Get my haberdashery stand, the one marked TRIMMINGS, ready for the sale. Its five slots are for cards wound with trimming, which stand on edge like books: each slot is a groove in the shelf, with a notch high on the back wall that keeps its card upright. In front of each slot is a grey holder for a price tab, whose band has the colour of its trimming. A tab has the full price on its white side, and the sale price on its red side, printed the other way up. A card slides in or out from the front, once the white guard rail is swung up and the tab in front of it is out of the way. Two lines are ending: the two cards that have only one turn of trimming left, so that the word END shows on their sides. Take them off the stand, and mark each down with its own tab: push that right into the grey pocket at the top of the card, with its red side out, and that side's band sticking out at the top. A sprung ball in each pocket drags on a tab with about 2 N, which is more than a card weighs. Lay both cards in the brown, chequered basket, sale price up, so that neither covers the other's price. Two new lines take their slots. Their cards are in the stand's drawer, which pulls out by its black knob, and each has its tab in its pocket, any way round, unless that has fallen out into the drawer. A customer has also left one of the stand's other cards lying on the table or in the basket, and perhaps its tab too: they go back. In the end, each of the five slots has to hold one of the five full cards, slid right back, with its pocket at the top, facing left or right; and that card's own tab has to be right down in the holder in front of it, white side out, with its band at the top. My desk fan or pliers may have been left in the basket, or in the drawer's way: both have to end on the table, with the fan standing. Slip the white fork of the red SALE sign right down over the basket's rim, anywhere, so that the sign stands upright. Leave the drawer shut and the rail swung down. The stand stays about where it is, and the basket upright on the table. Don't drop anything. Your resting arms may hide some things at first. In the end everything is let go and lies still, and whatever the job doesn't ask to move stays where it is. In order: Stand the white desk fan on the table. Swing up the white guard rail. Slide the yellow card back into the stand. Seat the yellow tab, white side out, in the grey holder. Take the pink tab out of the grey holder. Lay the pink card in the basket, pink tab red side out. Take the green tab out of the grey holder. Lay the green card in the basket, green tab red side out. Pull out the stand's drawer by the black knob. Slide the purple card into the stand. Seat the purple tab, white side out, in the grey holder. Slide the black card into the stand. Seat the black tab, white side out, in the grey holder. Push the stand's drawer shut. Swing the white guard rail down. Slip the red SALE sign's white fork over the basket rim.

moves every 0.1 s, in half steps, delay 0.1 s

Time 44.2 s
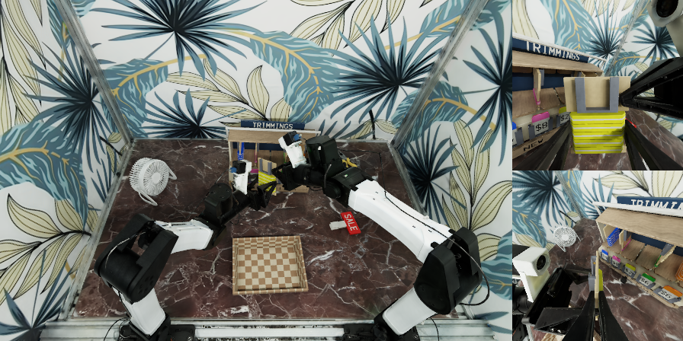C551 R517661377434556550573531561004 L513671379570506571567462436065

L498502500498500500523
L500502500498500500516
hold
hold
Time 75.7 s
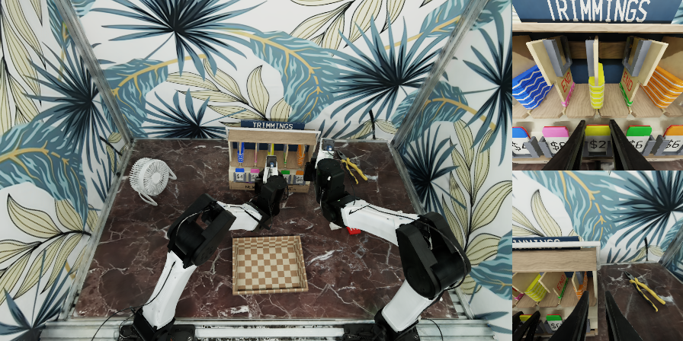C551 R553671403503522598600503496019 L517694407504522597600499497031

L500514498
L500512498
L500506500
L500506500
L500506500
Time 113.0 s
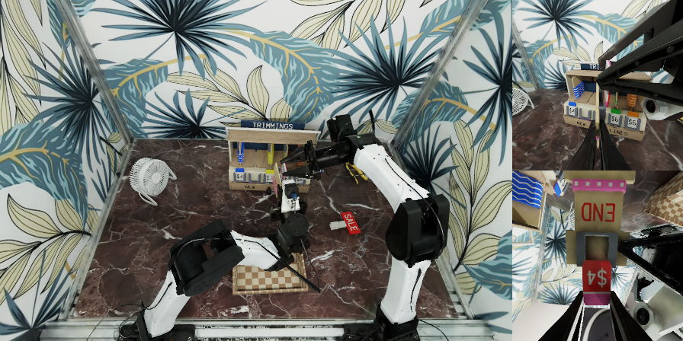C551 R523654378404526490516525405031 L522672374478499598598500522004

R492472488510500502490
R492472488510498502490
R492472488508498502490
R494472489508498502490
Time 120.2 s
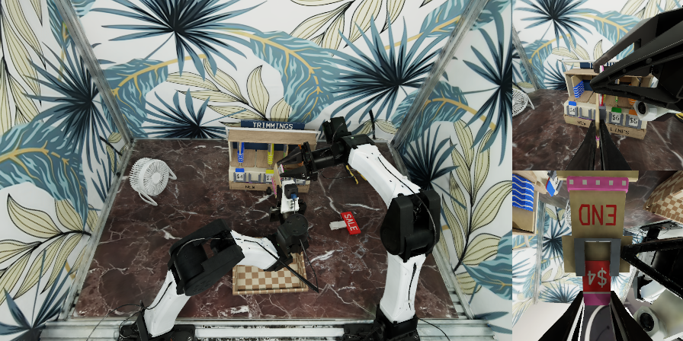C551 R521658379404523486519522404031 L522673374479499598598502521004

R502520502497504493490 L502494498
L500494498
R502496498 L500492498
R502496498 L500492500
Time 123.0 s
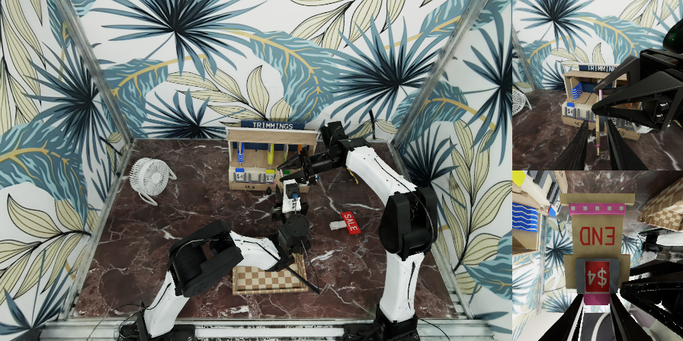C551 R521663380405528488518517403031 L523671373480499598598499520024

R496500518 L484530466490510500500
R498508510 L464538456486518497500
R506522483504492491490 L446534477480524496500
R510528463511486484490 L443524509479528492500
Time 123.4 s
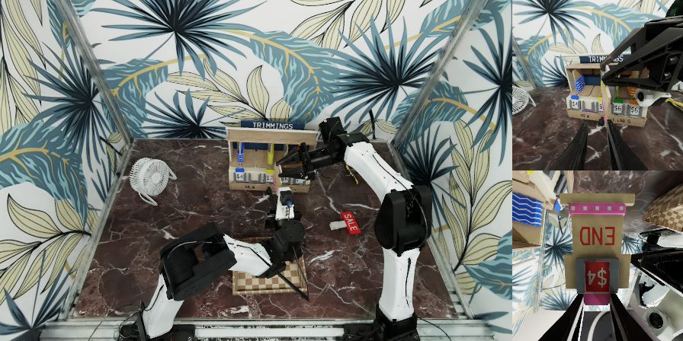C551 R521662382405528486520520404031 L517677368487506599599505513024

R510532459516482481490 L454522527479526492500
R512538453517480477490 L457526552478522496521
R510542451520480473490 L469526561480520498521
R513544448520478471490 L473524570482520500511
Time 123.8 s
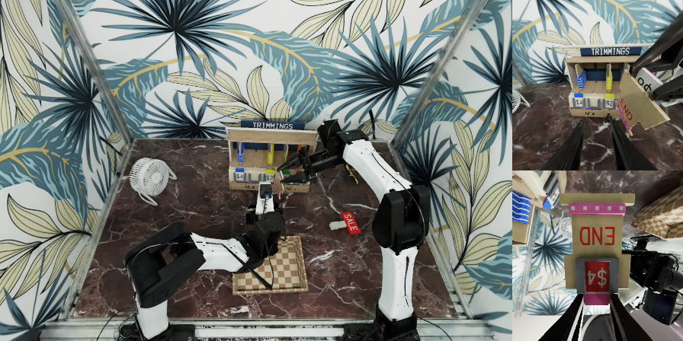C551 R521664377408533481528526408031 L508679374496514599600502504039

R513536458517484475490 L484516550488516500500
R514532454517482475490 L487504554491514496500
R516528450520480473490 L489492563493512494500
R518526440522478472490 L484486576493510493500
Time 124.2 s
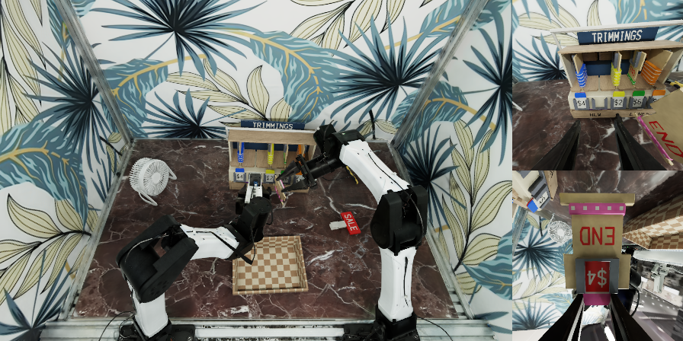C551 R521668371413542476539530413031 L502684383502524597600504497044

R519524426527474469490 L473480580496502491500
R523518417532470466490 L473486572497498493500
R524514413536466463490 L488498547
R526514413539466461490 L501508527
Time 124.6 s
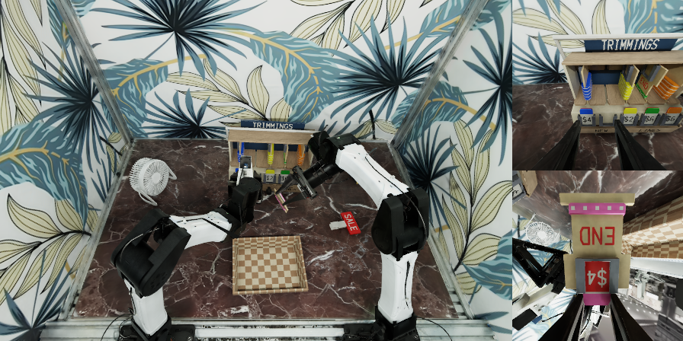C551 R521672362422554469554533423031 L496680394502526597600500498044

R529520418539466459490 L507510514
R532526423539468457490 L508506512
R532528433541470457490 L506502511
R531530439544472456490 L505500513
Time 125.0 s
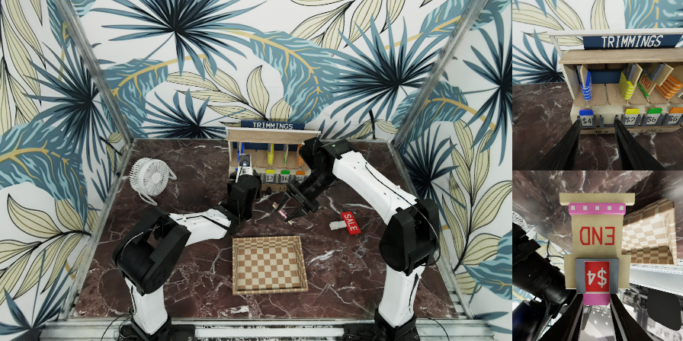C551 R522674346440572466574534442031 L497681395504528596600501496044

R529530451545474458490 L504498511
R527530457547476459490 L502492509
R528532461547476461490 L499490504
R527532459547476461490 L499490504
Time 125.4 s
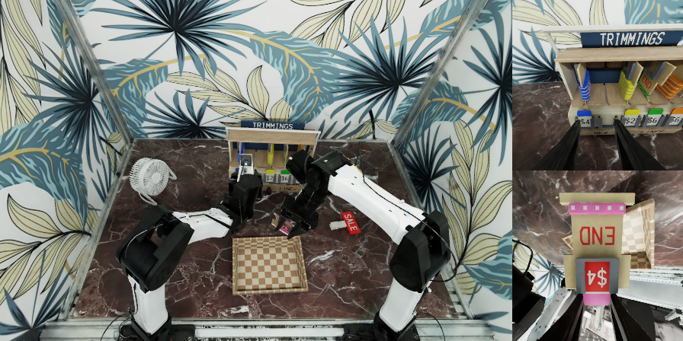C551 R522678335458586471587529461031 L498682396504528596600500496044

R526534461548476463490 L498494502
R526536464548476463490 L498496502
R524540470548478465490
R521544476548480467490
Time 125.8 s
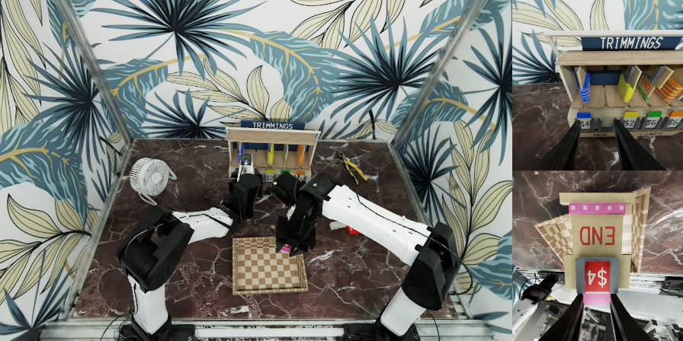C551 R522683324475594478596521481031 L498681396504527596600500496044

R522530494540490476490
R520528502537492479490
R519524506534494483490
R520526502532492482490
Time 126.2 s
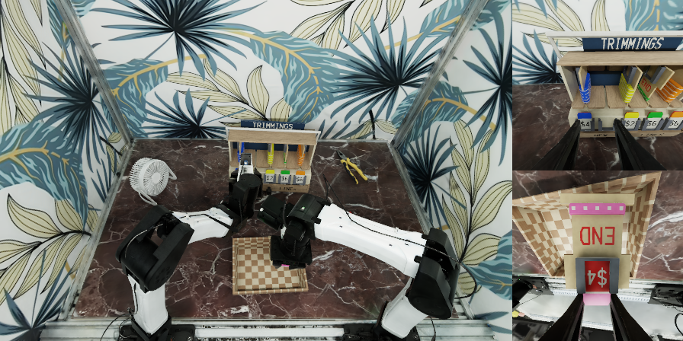C551 R522689318488598488599512495031 L497681396503526596600500497044

R519522498529492486490
R518516504525496489490
R519510508522500490490
R518506510520500492490
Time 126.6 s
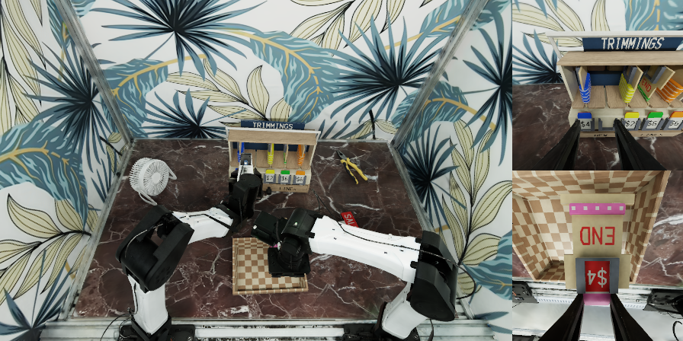C551 R522693314494600493600506503031 L497681396503526596600500497044

R519506508518500491490
R519508506516500491490
R520510504516500493490
R519508506516500493490
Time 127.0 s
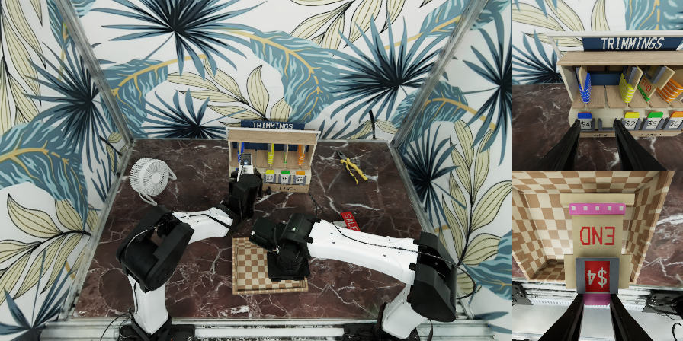C551 R522695312496600494600504505031 L497681396503526596600500497044

R520504512516502493490
R517498518517504495490
R517498518517504495490
R517498518515504495490
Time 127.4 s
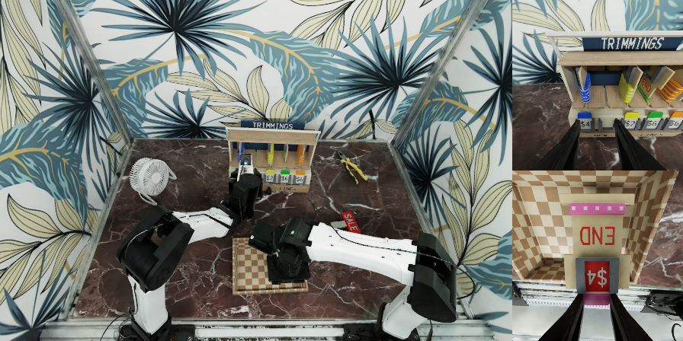C551 R523696311497600494600503507031 L497681396503526596600500497044

R517498518515504495490
R515496515513504497490
R512496513511502498490
R506496509508502500490
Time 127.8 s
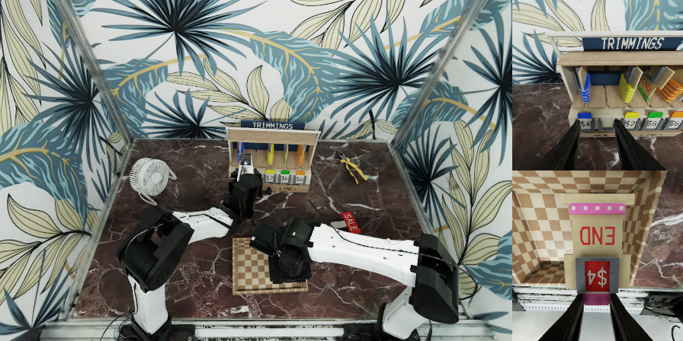C551 R524696312499600498600502505031 L497681396503526596600500497044

R501500504
R500502502
hold
hold
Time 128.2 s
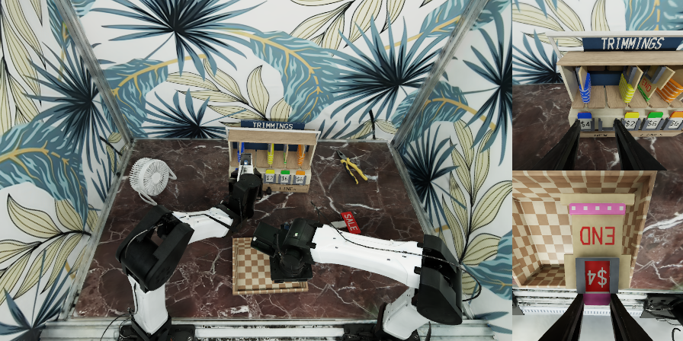C551 R525695313499600502600501505031 L497681396503526596600500497044

hold
R496506501
R491510504502500502490
R489524506503500505490
R489538506
R489548504504500503490
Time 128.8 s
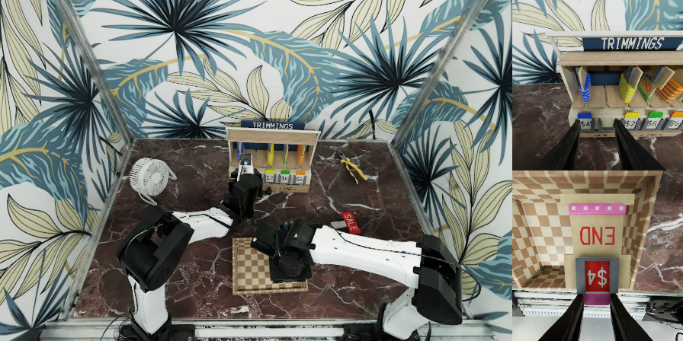C551 R524697313498600502600502505031 L497681396503526596600500497044

R487546505
R487542505506500501490
R489538506
R493536505
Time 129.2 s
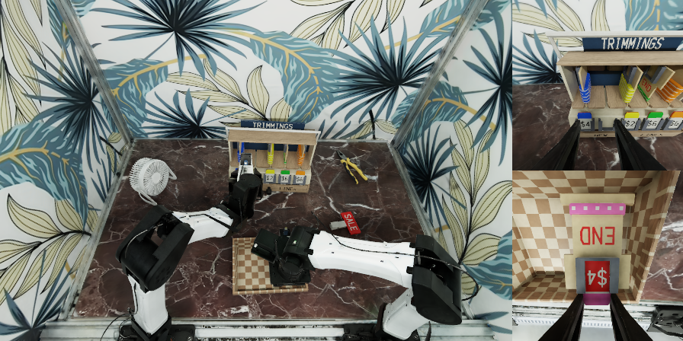C551 R524703313497600504600503505031 L497681396503526596600500497044

R498534502
R498532502499500496490
R498526502
R500526500
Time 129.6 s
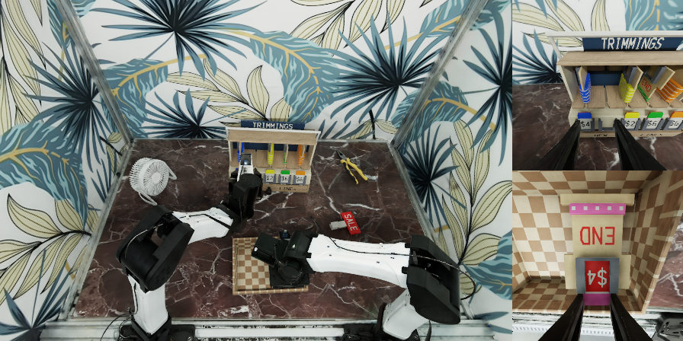C551 R524706313496600505600503505031 L497681396503526596600500497044

R505524497497498493490
R507522495497498493490
R505518497497500493490
R505516497
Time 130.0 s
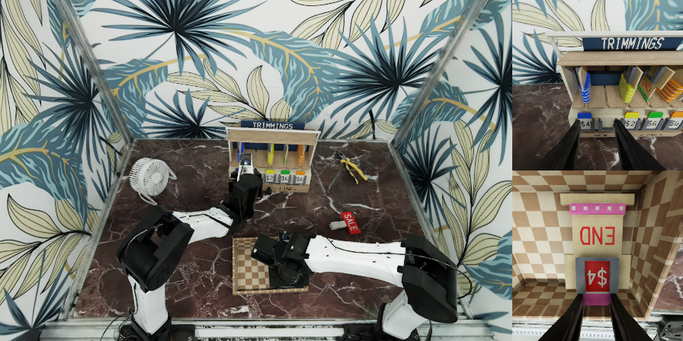C551 R524708313497600505600502505031 L497681396503526596600500497044

R502514498
R502514498
R502514498
R502514498
R502510498
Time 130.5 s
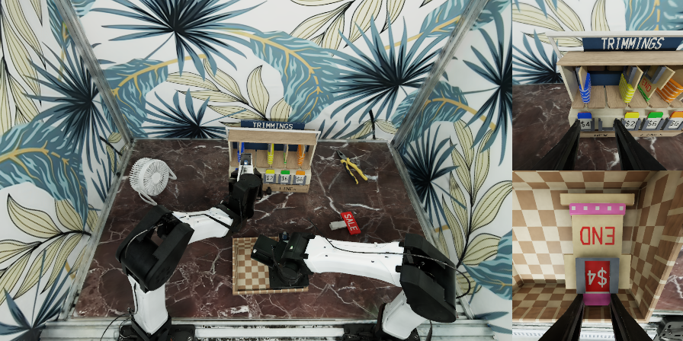C551 R525709313499600504600501505031 L497681396503526596600500497044

R500506500
hold
hold
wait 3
R500498500500498500514
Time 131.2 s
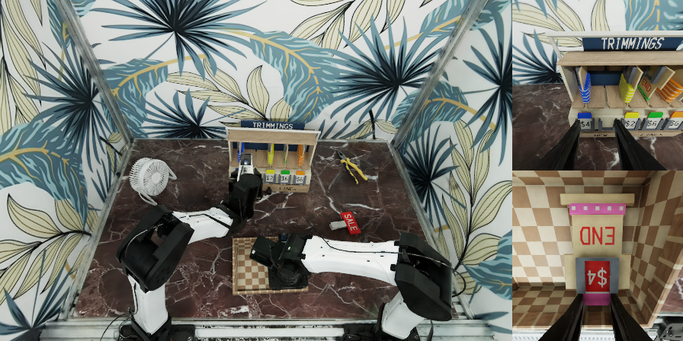C551 R524710313499600504600500505031 L497681396503526596600500497044

R500498500500500500513
R500500500500500500510
hold
hold
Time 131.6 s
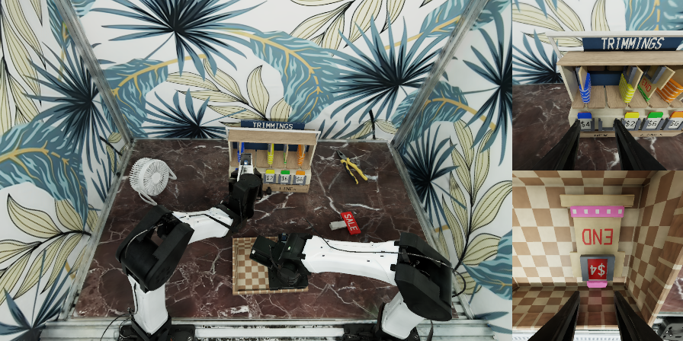C551 R525710313499600504600500505043 L497681396503526596600500497044

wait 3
R509482494499498496500
R520464490496498491500
R512436492496496497500
R500412498499494506500
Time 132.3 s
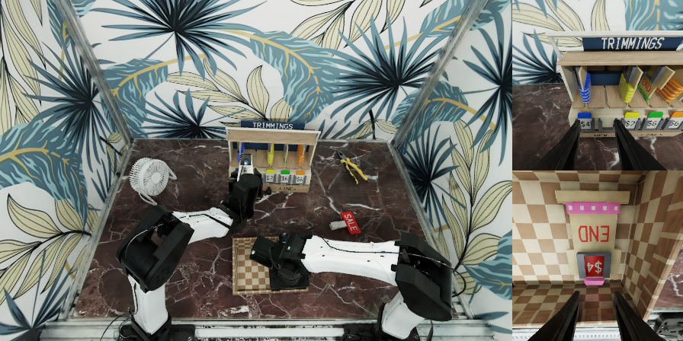C551 R526709313502600503600498505043 L497681396503526596600500497044

R494406499500494510500
R496412499501488523500
R502426498503484533500
R505434497503480544500
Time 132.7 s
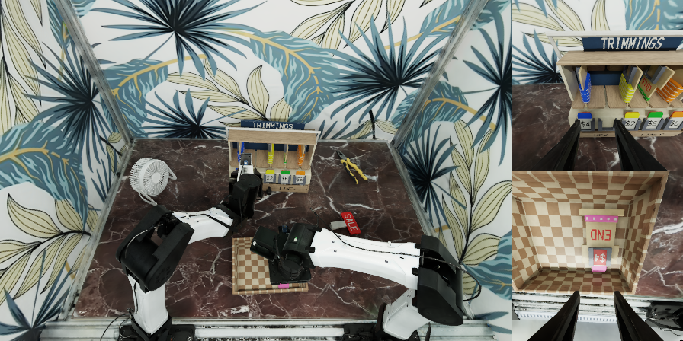C551 R524696313493600506599506510043 L497681396503526596600500497044

R502438500502478549500
R491442502504476552500
R483444505505474554500
R479444502505472556500
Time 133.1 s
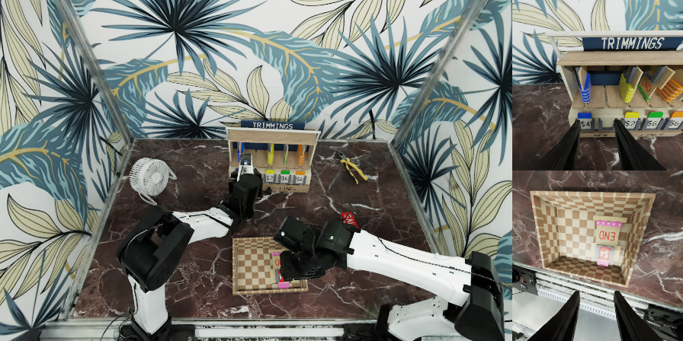C551 R527688314474596507595525516043 L497681396503526596600500497044

R479438504506470558500
R477434503508470561500
R473432501509468563500
R474430499509468563500 L510504500
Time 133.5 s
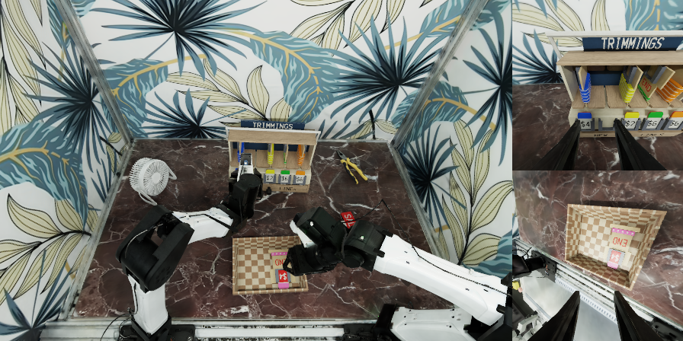C551 R528680316448585506583549526043 L497681396503526596600500497044

R472426498511468564500 L520508500500496500500
R472424498511468564500 L549516500
R472422496513468564500 L569522500498494500500
R475434493512472551500 L564520495
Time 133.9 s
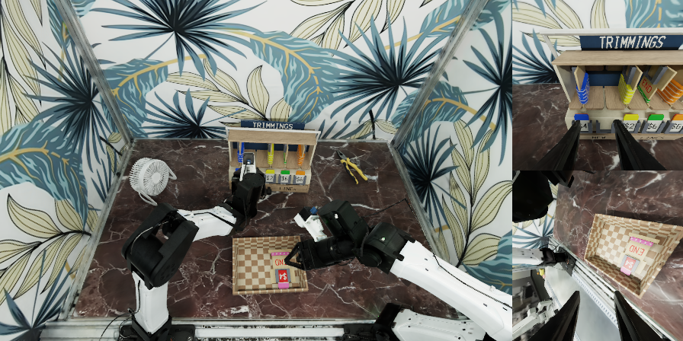C551 R527674317431572503569565533043 L501682398502526596600500498044

R477434491512472549500 L563520492
R479434492514472550500 L560520494
R485436495513476548500 L566520497
R487430495514474552500 L575524493498498500500
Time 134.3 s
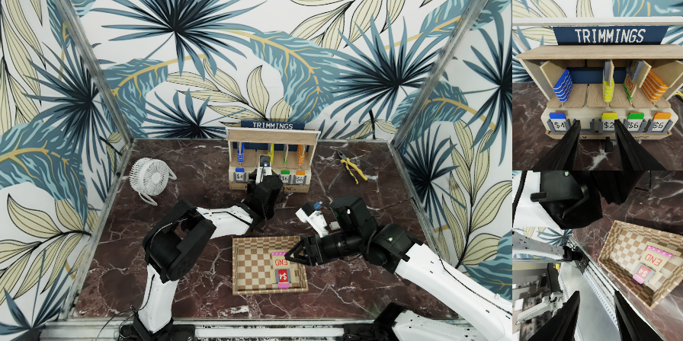C551 R526669318418558499553576539043 L513685398502527596600500498044

R487424493515472554500 L575524493
R489430494516474550500 L562518494
R490426490518474553500 L553520503500498500500
R490424490518474553500 L539524508
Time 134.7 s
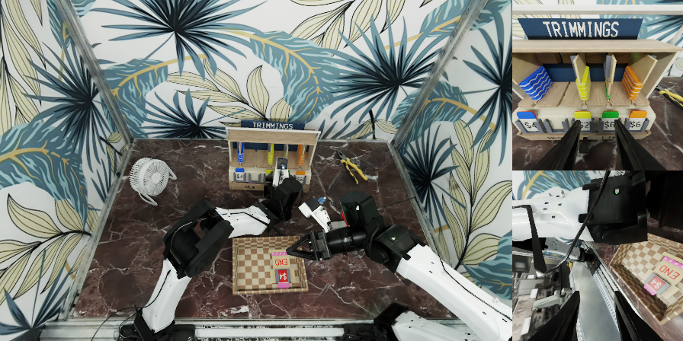C551 R526664319409542494536583543043 L525687398503527596600499497044

R494428491519476549500 L530524512500500502500
R496426489517476546500 L518522510
R498430489517476544500 L511518506
R498436487516478542500 L507512507
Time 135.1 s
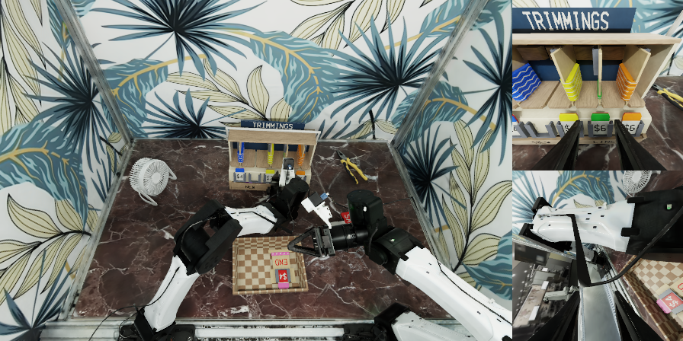C551 R525659320404525489517586547043 L529690401503526596600499497044

R500442488515480538500 L505512507
R502450488514482529500 L505510503
R504452493513486525500 L506510501
R504454493514488523500 L504508499
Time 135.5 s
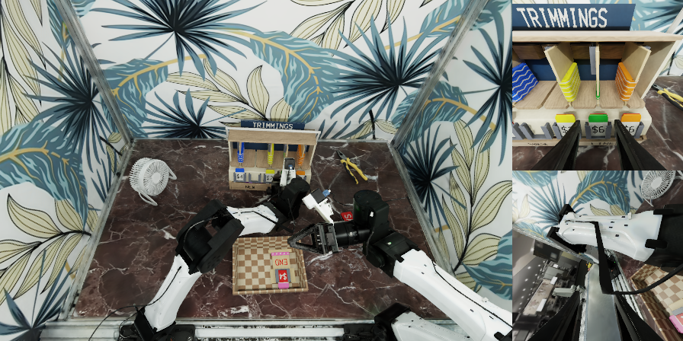C551 R525654320402512485503587550043 L530691401503526596600499497044

R503460495512488523500 L504506499
R506464493510490520500 L504508499
R506470493511490517500 L504506499
R506474489512492513500 L504506499
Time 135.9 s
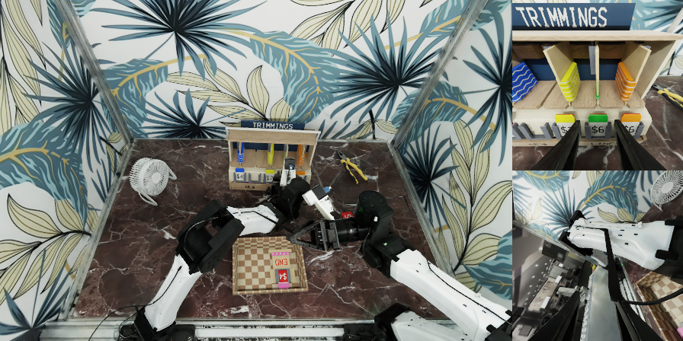C551 R524651320402505483495587550043 L530692402503526596600499497044

R506478489513492509500 L504504499
R506484489511494506500 L504502499
R506486489509494506500
R506488491507496504500
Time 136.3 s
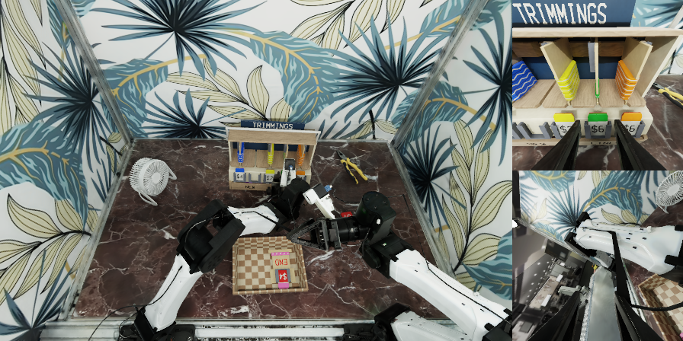C551 R524649320402502481492585552043 L530692402503527596600500497044

R506492493505496503500
R503494495
R503496496
hold
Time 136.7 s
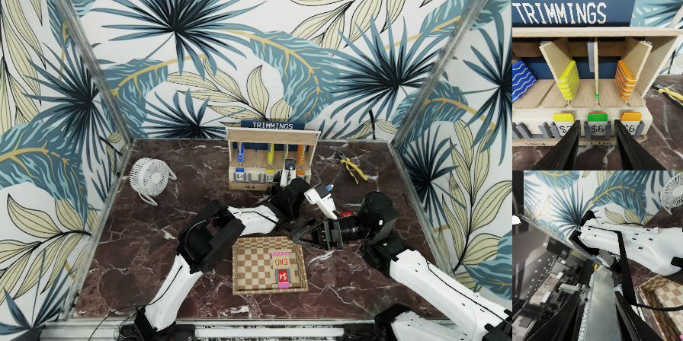C551 R525648319402501479489584553043 L530692402503527596600500497044

hold
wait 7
L501500504
L501500506
L502506513
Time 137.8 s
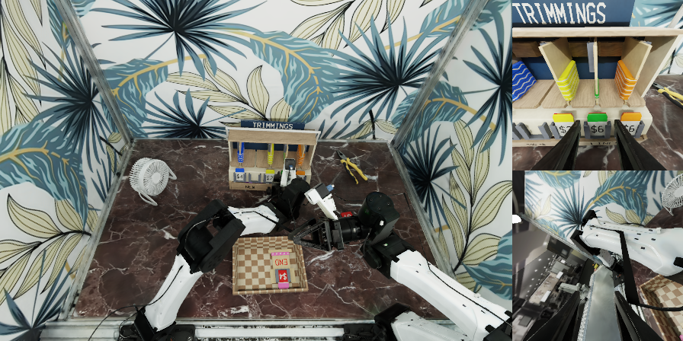C551 R525648319402501479489583554043 L531692402503527596600500496044

L501508516502500500500
L501510516
L496508518
L494506519
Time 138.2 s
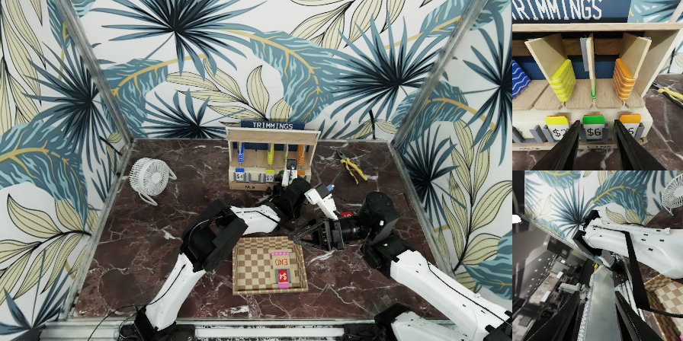C551 R525648319402501479489583554043 L532694403504526596600500496044

L494502521
L492500517
L493502513
L493502513
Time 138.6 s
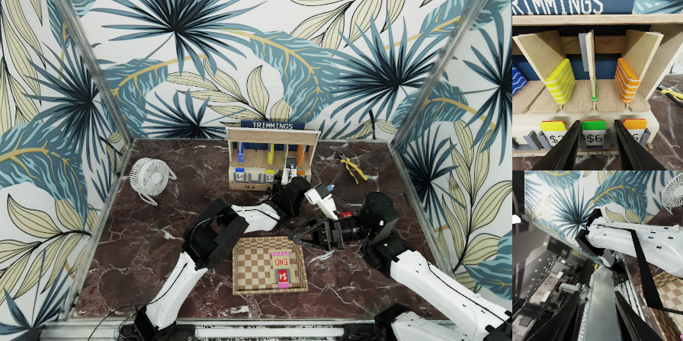C551 R525648319402501479489584554043 L532695406504526596600500496044

L496502509
L494500509
L493500507
L493498505
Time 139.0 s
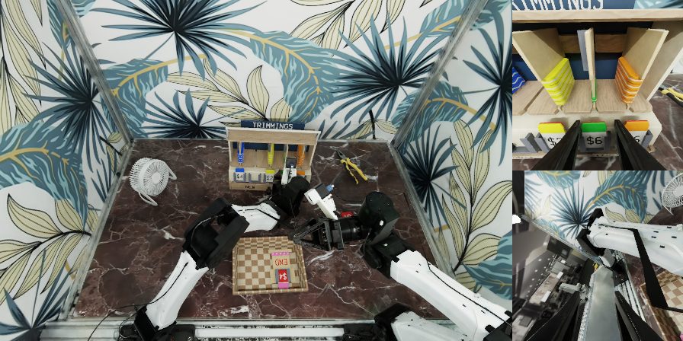C551 R525648319402501479489584554043 L532696406504526596600500496044

L493498505
L493498505
L493500505
L495500503
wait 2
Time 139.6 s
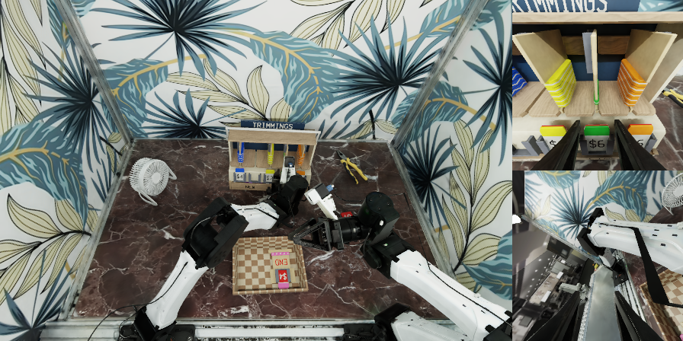C551 R525648319402501479489584554043 L531695407503526597600500497044

hold
L500500498500500500495
L500502498500500500495
L500502498500500500495
L500502498500500500495
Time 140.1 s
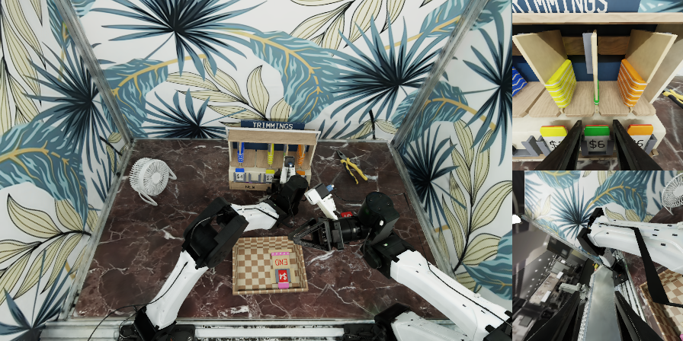C551 R525648319402501479489584554043 L531695407504526597600500496040

L500502498500500500495
L500502498500500500495
L500502498500500500495
L500504498500500500495
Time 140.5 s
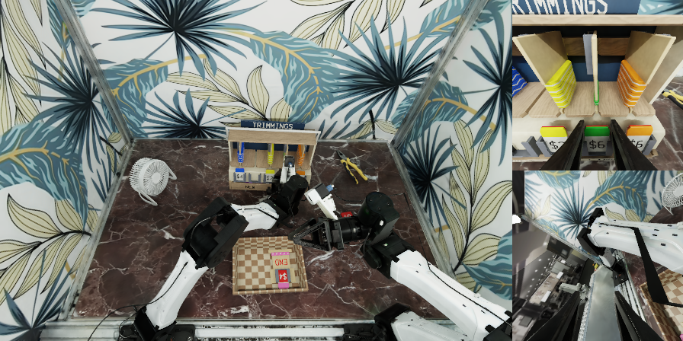C551 R525648319402501479489584554043 L531695407504525597600499497033

L500504498500500500495
L500504498500500500495
L500502498500500500495
L500504498500500500509
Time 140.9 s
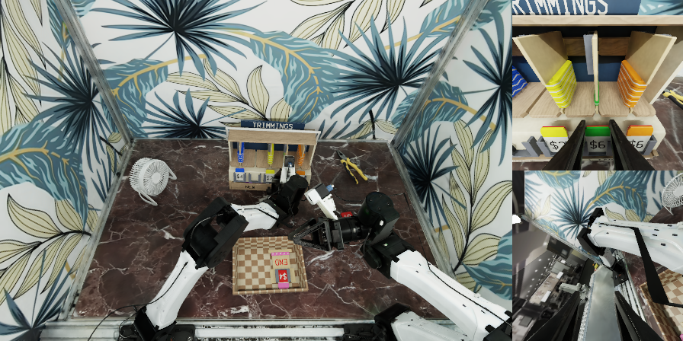C551 R525648319402501479489584554043 L531695407503525597600499497031

hold
hold
L498498500
L498494500
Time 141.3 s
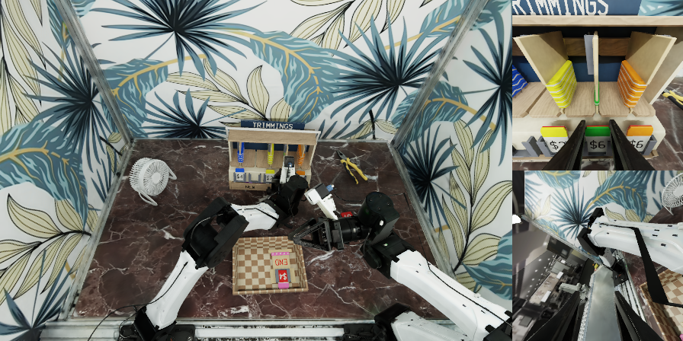C551 R525648319402501479489584554043 L531695407503525597600499497031

L500480500500500498500
L500468500503500496500
L499452504505500495500
L497438505508500491500
L498426508510498490500
L498414510511498488500
L498408512513498486500
L498404512513498486500
L498408512513498486500
L498412510511498488500
L498418508511500488500
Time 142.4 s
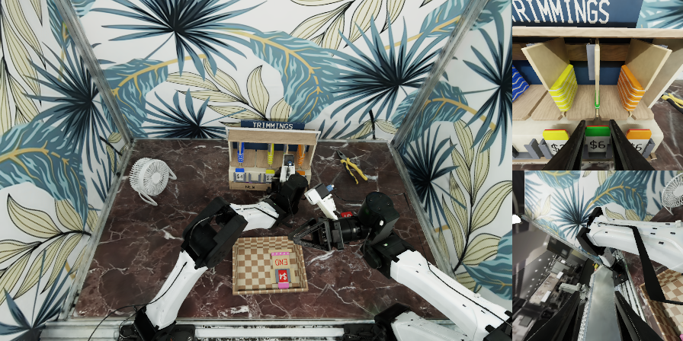C551 R525648319402501479489584554043 L531693408503524597600498497031

L498422508510500490500
L498422508510500490500
L498424508510500490500
L498432508508500489500
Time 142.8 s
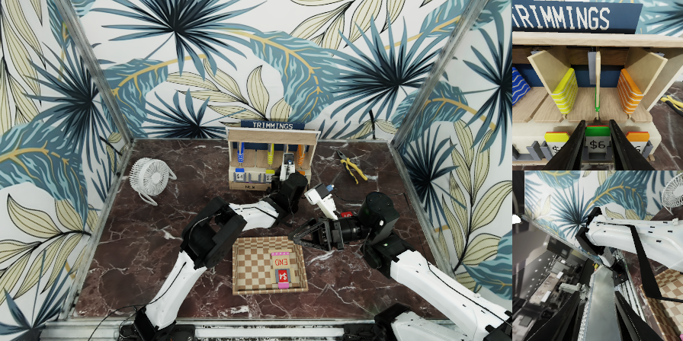C551 R525648319402501479489584554043 L531690408504523597600497497031

L499454504506500493500
L500486500
L500516500
L500524500495500503500
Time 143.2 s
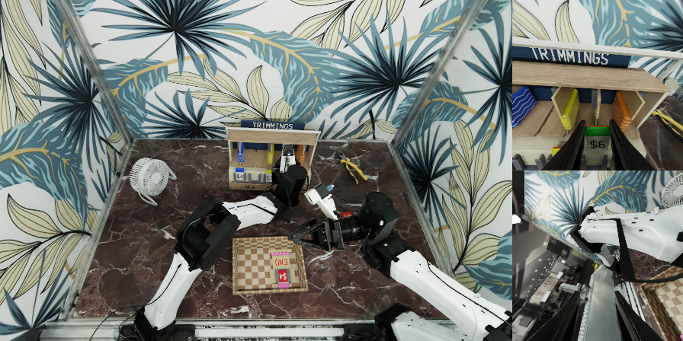C551 R525648319402501479489584554043 L531680409504517598600491497031

L500524500
L500522500
L500520500
L500518500
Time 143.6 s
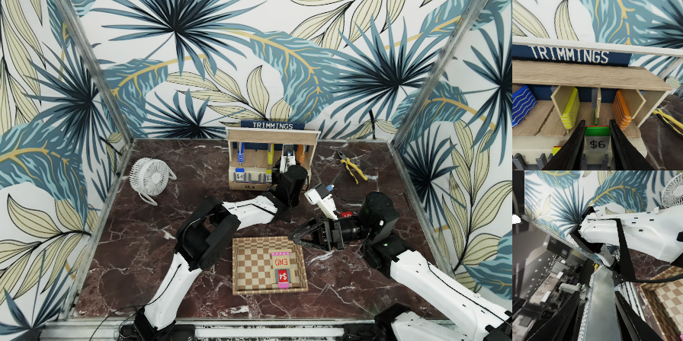C551 R525648319402501479489584554043 L530680409504518598600492497031

L500518500
L500518500
L500518500
L500514500
L500510500
hold
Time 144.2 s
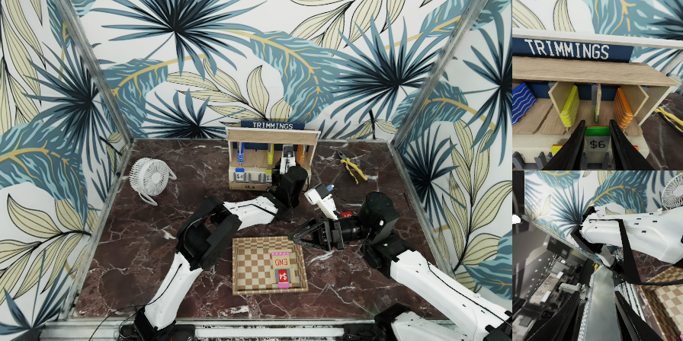C551 R525648319402501479489584554043 L531682409504519598600493497031

hold
hold
L501492484500500498490
L502482470
L503468445499512485504
